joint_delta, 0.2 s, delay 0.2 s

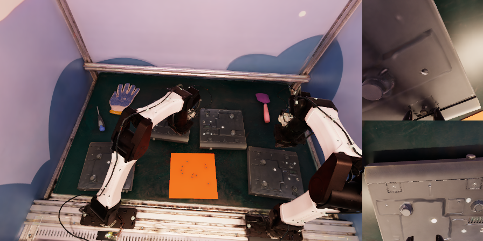R joints -5 94 78 -75 -1 0, 286 -340 142, -1 1 -100, -12 -99 0, 19. L joints -31 132 111 -71 0 0, 365 64 51, -3 2 -100, -55 -84 1, 20. Camera -92 43 851, 55 2 -84, 6 -100 2

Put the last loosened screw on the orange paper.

R500500500500500500501 L499497473531500494501
